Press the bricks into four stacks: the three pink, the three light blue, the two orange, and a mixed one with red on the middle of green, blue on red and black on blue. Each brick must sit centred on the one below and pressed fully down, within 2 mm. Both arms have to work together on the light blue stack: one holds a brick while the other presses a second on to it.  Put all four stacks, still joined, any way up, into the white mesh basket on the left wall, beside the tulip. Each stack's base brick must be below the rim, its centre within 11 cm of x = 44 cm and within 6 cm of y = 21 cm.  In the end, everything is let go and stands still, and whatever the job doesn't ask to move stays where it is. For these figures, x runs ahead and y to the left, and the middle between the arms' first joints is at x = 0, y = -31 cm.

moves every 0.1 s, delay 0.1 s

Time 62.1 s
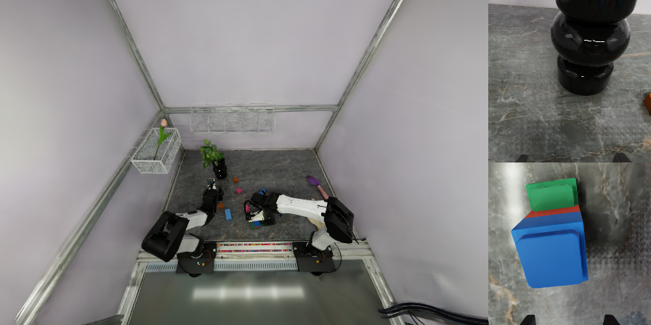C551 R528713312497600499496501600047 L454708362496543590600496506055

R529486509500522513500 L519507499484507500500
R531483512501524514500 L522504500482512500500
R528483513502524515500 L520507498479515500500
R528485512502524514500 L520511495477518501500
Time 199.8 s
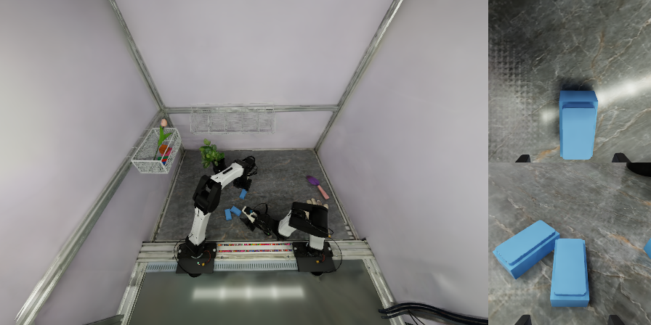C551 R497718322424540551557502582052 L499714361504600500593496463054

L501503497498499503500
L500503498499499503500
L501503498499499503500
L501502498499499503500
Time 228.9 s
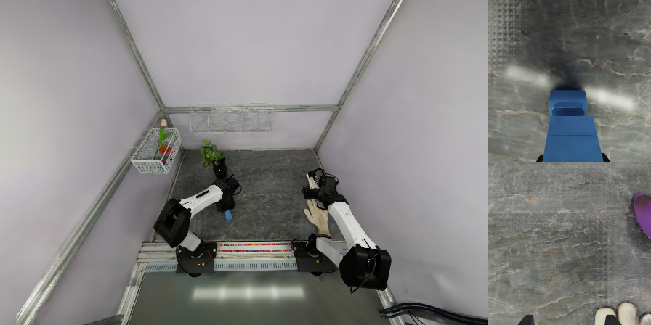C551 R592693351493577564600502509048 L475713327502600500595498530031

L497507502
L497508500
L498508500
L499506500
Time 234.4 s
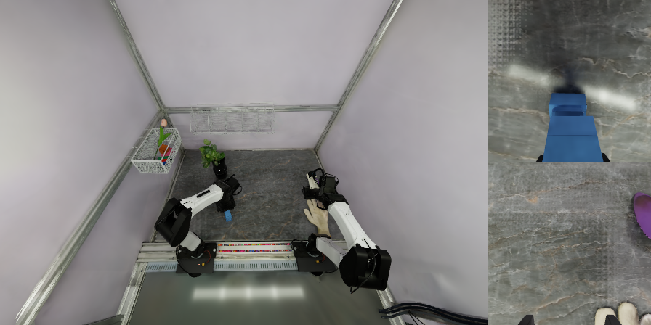C551 R592693351493577564600502509048 L475713326501600499595499530031

L500498502
L500498501
L500498500
L500498500
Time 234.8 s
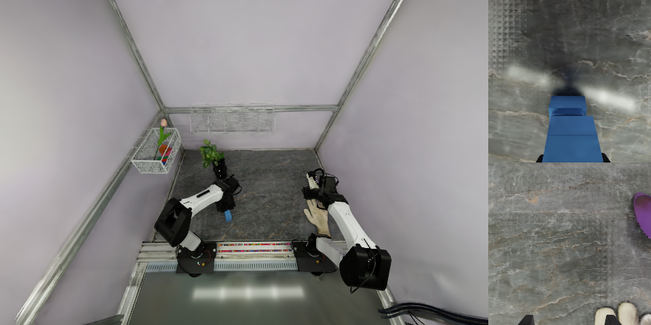C551 R592693351493577564600502509048 L475714327501600499595499530031

L500497501
L501497501
L501497501
L501497500
L501497500
L501497500
hold
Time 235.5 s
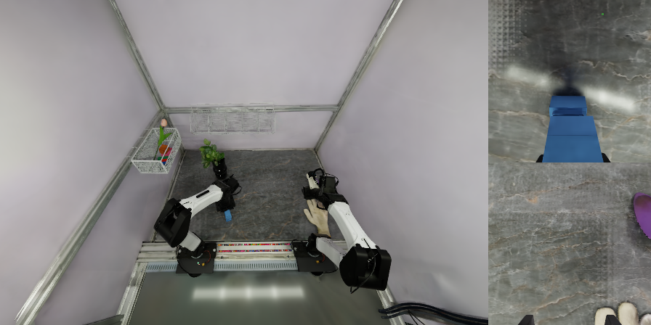C551 R592693351493577564600502509048 L475713327502600500595498530031

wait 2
L500502499
L499504498500502500490
L498506497
L498507496
L499507498
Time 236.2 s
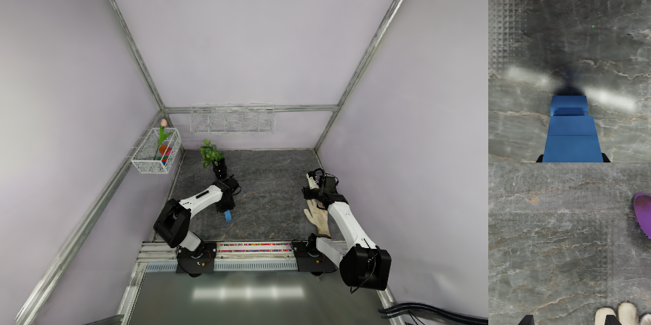C551 R592693351493577564600502509048 L474714326502600500596498529031

L500507499
L500505500
L500504500
L501503500
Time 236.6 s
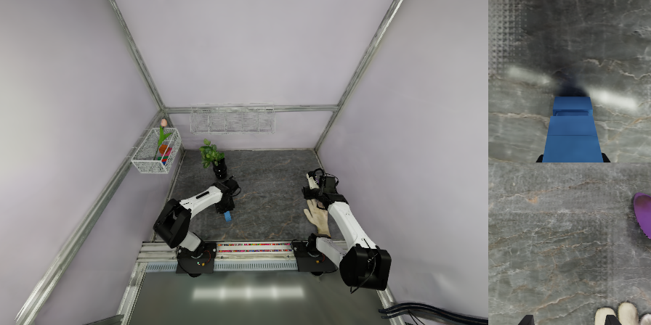C551 R592693351493577564600502509049 L474715326502600500596498529031

L501503500
L500503500
L500502500
hold
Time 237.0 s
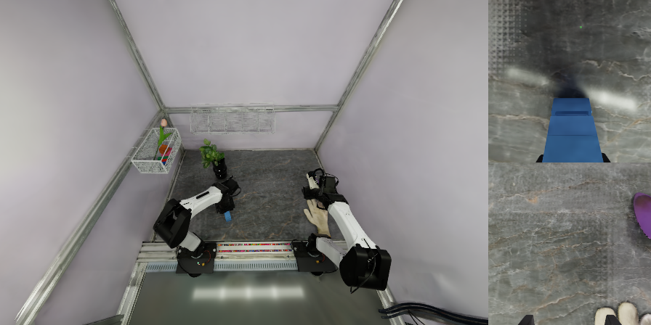C551 R592693351493577564600502509048 L474716326502600500596498529031

hold
L499502499
L498504498499500501490
L497507497498500502490
L496509496497500502490
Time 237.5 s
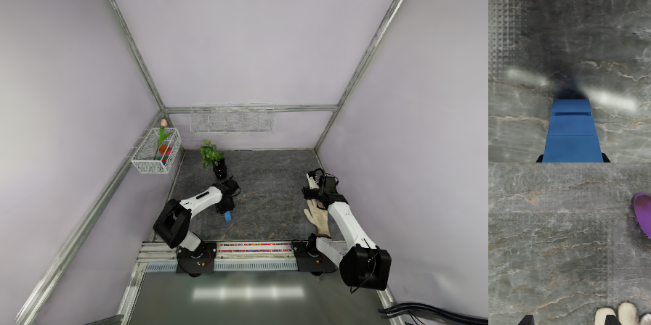C551 R592693351493577564600502509049 L474716326502600501596497529031

L496509496497500503490
L495512495497500503490
L494515494496500504490
L494515493496500504490
L492517492495500505490
L491519491495500505490
L491519491495500505490
L492519491495500505490
L492519491495500505490
L492519491494500505490
L491519491494500505490
L492519491494500505490
L492519491494500505490
L492519491494500505490
L492519491494500505490
L492518491495500505490
L492519491494500505490
L492519491494500505490
L492519491494500505490
L500500500500500500490
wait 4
L500500499
L499498498498500501490
L500493497
L502488497
L507483494
L513479493
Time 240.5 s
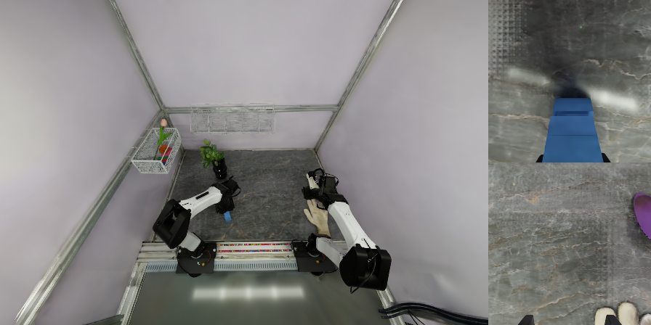C551 R592693351493577564600502509049 L474715325502600500596498528031

L511482495
L504488498
L498495501500496500490
L497498502500497500490
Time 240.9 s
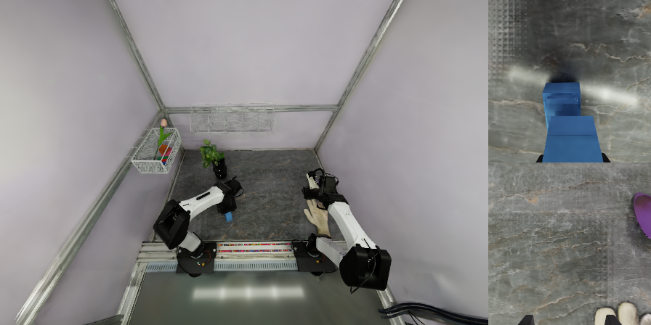C551 R592693351493577564600502509049 L477712324501600500597499526031

L496498503500497500490
L496500503500497500490
L496502503
L496503503
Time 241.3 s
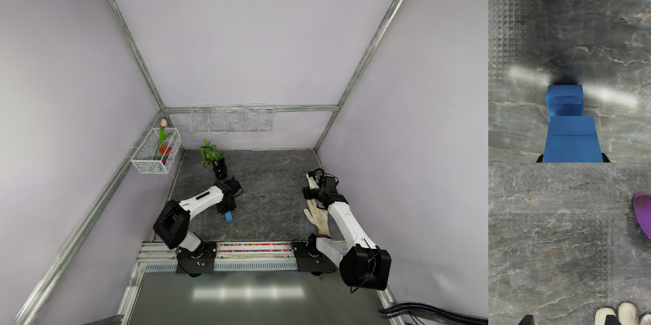C551 R592693351493577564600502509049 L476713325502600500596499527031

L496503502
L497502502
L498501501
L498501501
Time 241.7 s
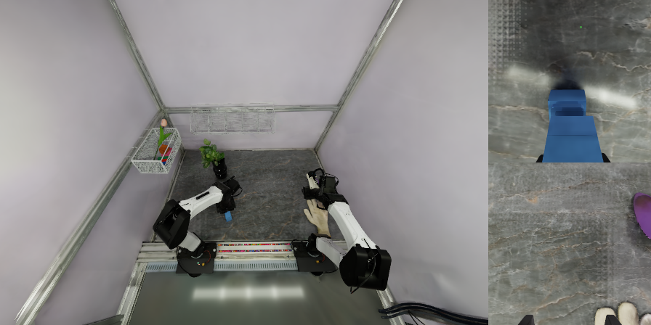C551 R592693351493577564600502509049 L475713325502600500596498528031

hold
hold
hold
hold
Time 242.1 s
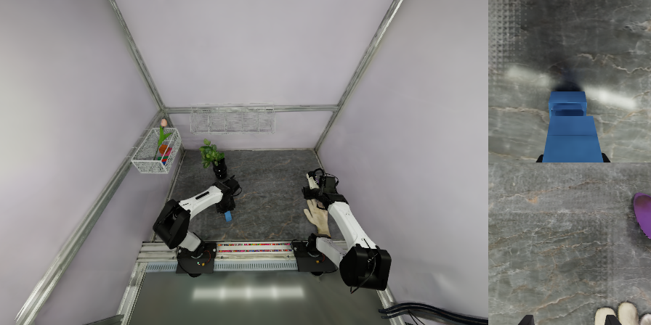C551 R592693351493577564600502509049 L475713325502600500596498529031

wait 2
L499502500
L497504500
L497505500
L497506500
L499506501
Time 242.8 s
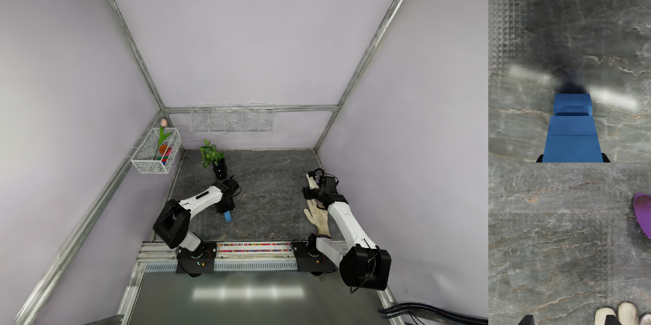C551 R592693351493577564600502509049 L474714325501600499596499529031

L500506502
L501504502
L502502502
L502502501
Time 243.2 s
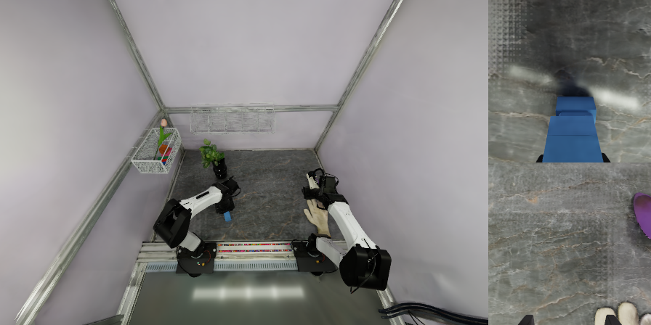C551 R592693351493577564600502509049 L473715325501600499596499529031

L502502502
L501502502
L501502501
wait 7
L500500500
L500498500
L502492499
L503487498
L508482495
L513477493
L511479495
L504484498
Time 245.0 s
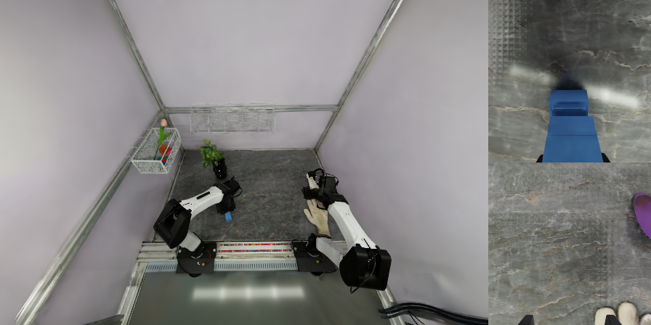C551 R592693351493577564600502509049 L476714324501600499596499527031

L498491500500497500490
L496494501
L496495502
L496496502
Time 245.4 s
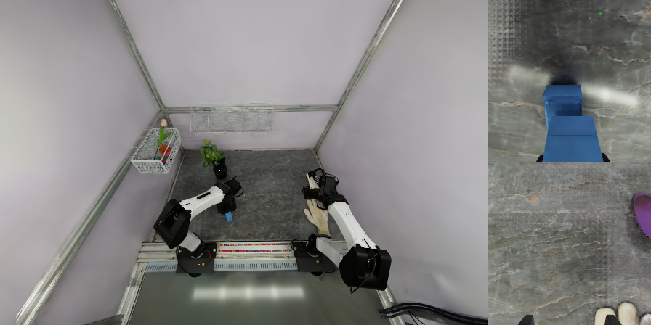C551 R592693351493577564600502509049 L476713324501600500596499527031

L496498501
L496499500
L496498500
L497497501
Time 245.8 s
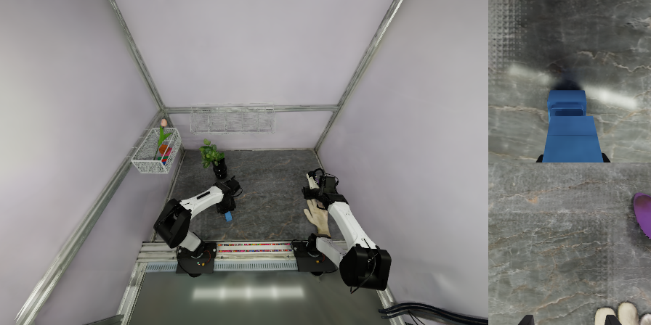C551 R592693351493577564600502509049 L475714325501600500596499529031

L498496501
L498495500
L498495499
L498494499
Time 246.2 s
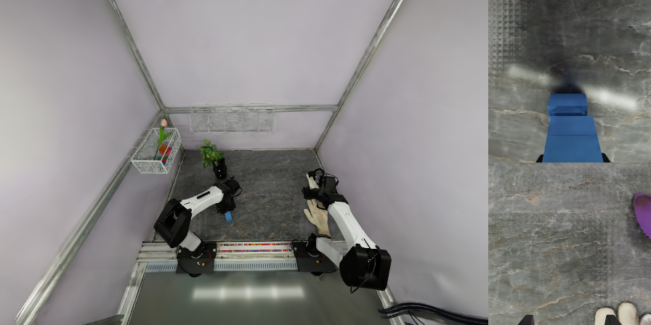C551 R592693351493577564600502509049 L475715325501600500596499529031

L499494499
L499494499
L499494499
L499494500
L500494501
L502495502
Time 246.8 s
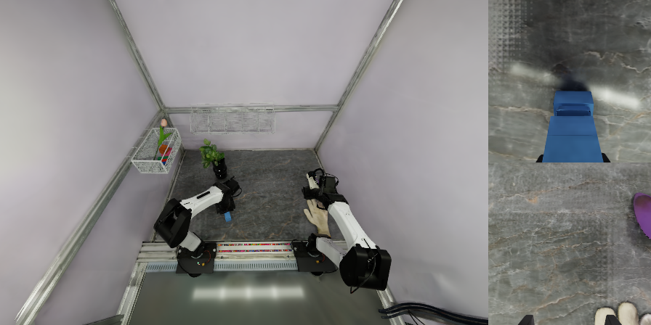C551 R592693351493577564600502509049 L474715324500600498596500529031

L502496503
L502497503
L502499502
hold
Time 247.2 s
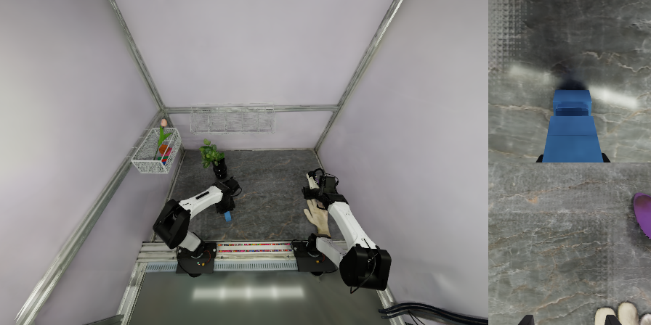C551 R592693351493577564600502509049 L474713325501600499596499529031

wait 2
L500502501
L499504502
L499505502
L499507503
L499508502
L499510501
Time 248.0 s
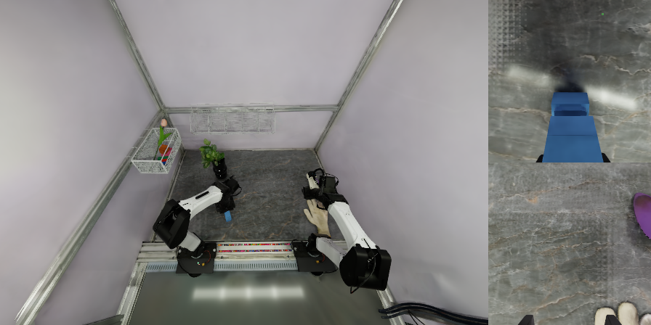C551 R592693351493577564600502509049 L474713326502600500596498529031

L498510499
L498510498
L497510496
L496510496
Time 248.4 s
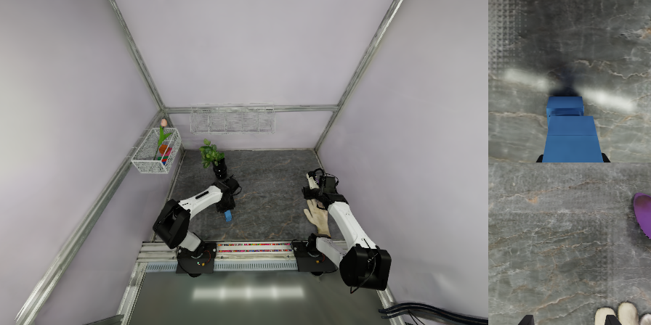C551 R592693351493577564600502509049 L475713327503600502596497529031

L496510496
L496510496
L497509496
L498506497
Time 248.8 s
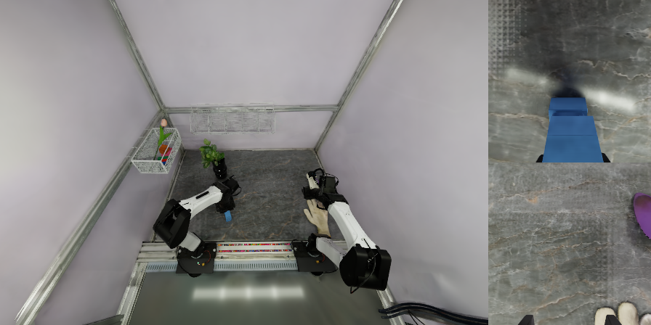C551 R592693351493577564600502509049 L474715326502600501596498529031

L499502499
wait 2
L499502499
L498503498
L497506497498500501490
L496509496498500502490
L496509496498500502490
L495512494497500503490
L494514493496500504490
L493515492496500504490
L493517492496500504490
L492519491495500505490
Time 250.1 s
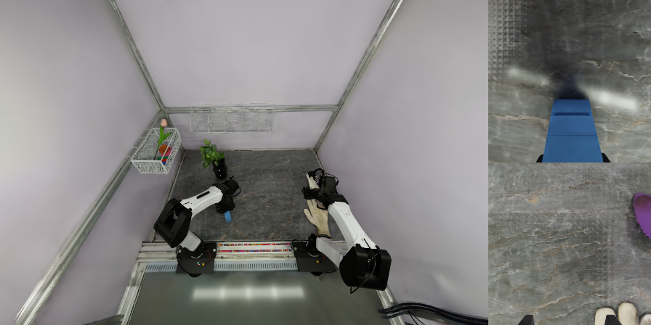C551 R592693351493577564600502509049 L474716326502600500596498529031

L492518491495500505490
L493515492496500504490
L492514492496500504490
L492514491495500505490
L492514491495500505490
L492514491495500505490
L492514492496500504490
L492514492496500504490
L492514492496500504490
L492514491495500505490
L492514491495500505490
L492514491495500505490
L492514492496500504490
L496506495498500502490
L500497499499500500490
L499486498500500500490
L500475500501500500490
L495456502506500502490
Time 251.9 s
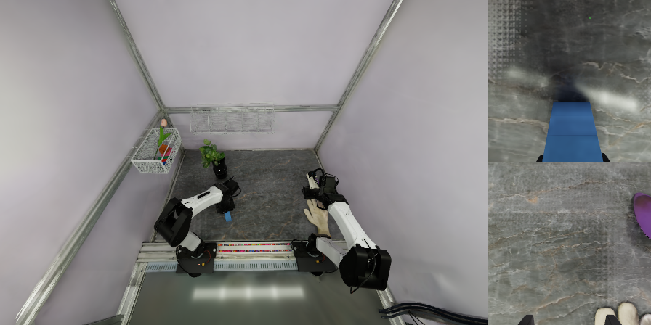C551 R592693351493577564600502509049 L474717326501600499596499529031

L491438506512501503490
L481428510518502504490
L470428511519502506490
L462433511519502508490
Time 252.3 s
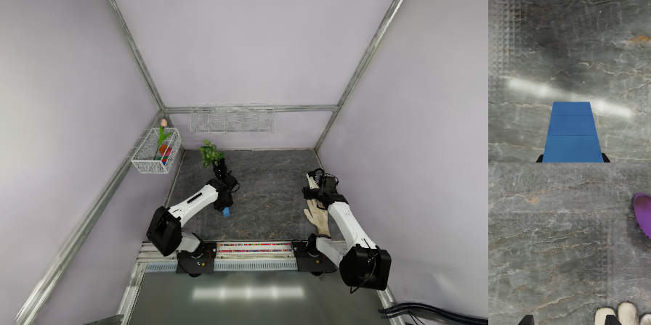C551 R592693351493577564600502509049 L471698329501599514596495527031

L457435513518502510490
L456435514519502510490
L457434515520503509490
L457433515521504509490
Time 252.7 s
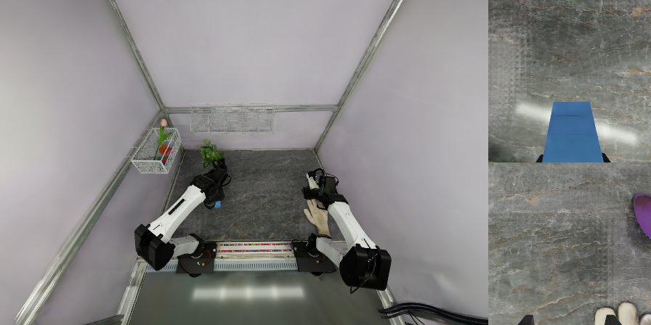C551 R592693351493577564600502509049 L459680334495595531596497527031

L458432515521505509490
L459431516521505508490
L460431516521505508490
L462431516522506508490
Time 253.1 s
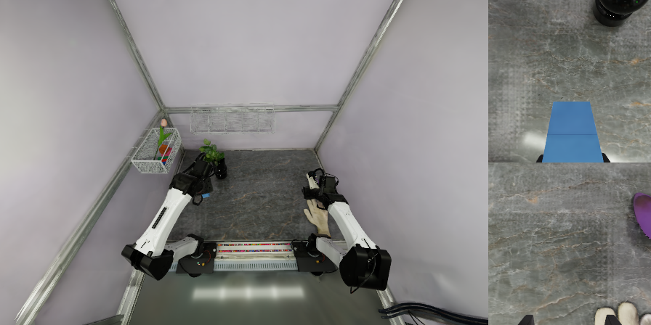C551 R592693351493577564600502509049 L447664339491588547597497525031

L464431515522506508490
L466429516523507507490
L469427519525508506490
L471425521526509505490
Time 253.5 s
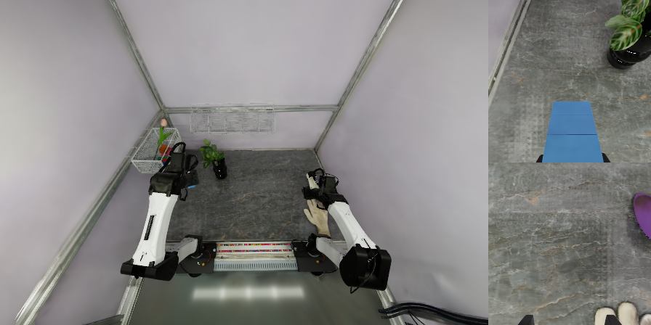C551 R592693351493577564600502509049 L433647343484578561597500526031

L473424523526510506490
L475425524526511506490
L477425524527511506490
L484432521523511505490
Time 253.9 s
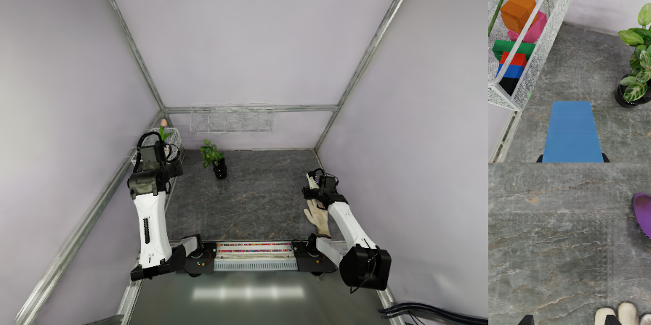C551 R592693351493577564600502509049 L420630348481565574597499525031

L489437518520511505490
L500452514515510504490
L505467508512508503490
L510477503509507502490
